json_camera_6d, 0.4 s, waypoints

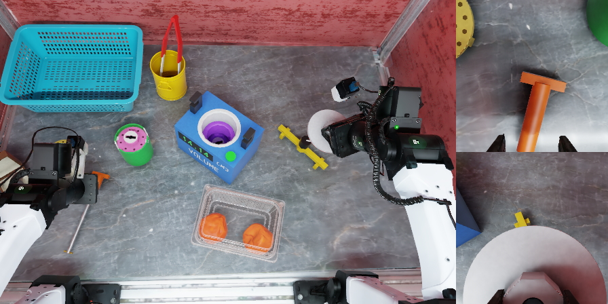R 237 -50 739, -28 -20 94, 92 -33 20, 36. L -342 80 800, -5 -1 100, 100 3 5, 35. Camera 851, 6 -39 -92
{"right": {"position": [0.237, -0.050, 0.739], "rotation": [-0.271, -0.921, -0.279, 0.922, -0.332, 0.198], "gripper": 0.036}, "left": {"position": [-0.342, 0.080, 0.800], "rotation": [0.034, -0.999, -0.007, 0.998, 0.034, 0.050], "gripper": 0.035}}

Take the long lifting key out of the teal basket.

{"right": {"position": [0.237, -0.050, 0.739], "rotation": [-0.272, -0.920, -0.281, 0.922, -0.333, 0.198], "gripper": 0.026}, "left": {"position": [-0.354, 0.079, 0.785], "rotation": [0.049, -0.998, 0.045, 0.995, 0.053, 0.088], "gripper": 0.035}}
